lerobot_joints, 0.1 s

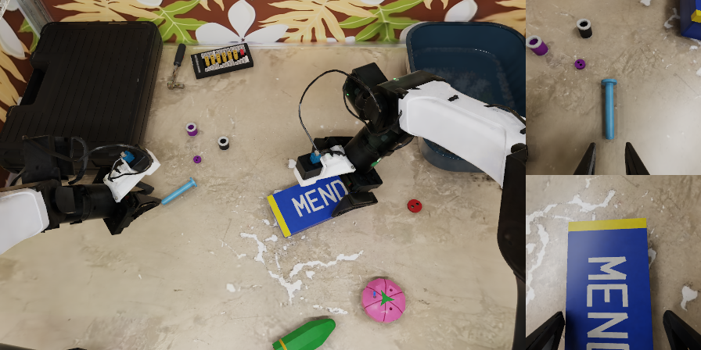R joints 24 123 93 -58 -31 -90, 341 -56 52, -21 48 -85, 91 41 1, 92. L joints 12 90 40 -16 39 56, 322 264 49, 42 -56 -71, -80 -61 0, 27. Camera 18 24 703, 47 5 -88, 3 -100 -4
{"right_j1.pos": 23.8, "right_j2.pos": 123.1, "right_j3.pos": 93.0, "right_j4.pos": -58.3, "right_j5.pos": -31.4, "right_j6.pos": -89.7, "right_grip.pos": 99, "left_j1.pos": 12.0, "left_j2.pos": 90.2, "left_j3.pos": 40.4, "left_j4.pos": -16.1, "left_j5.pos": 39.5, "left_j6.pos": 55.6, "left_grip.pos": 29}

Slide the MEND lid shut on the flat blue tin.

{"right_j1.pos": 24.0, "right_j2.pos": 122.1, "right_j3.pos": 94.5, "right_j4.pos": -61.2, "right_j5.pos": -29.6, "right_j6.pos": -90.0, "right_grip.pos": 100, "left_j1.pos": 12.0, "left_j2.pos": 90.2, "left_j3.pos": 40.4, "left_j4.pos": -16.1, "left_j5.pos": 39.5, "left_j6.pos": 55.6, "left_grip.pos": 29}
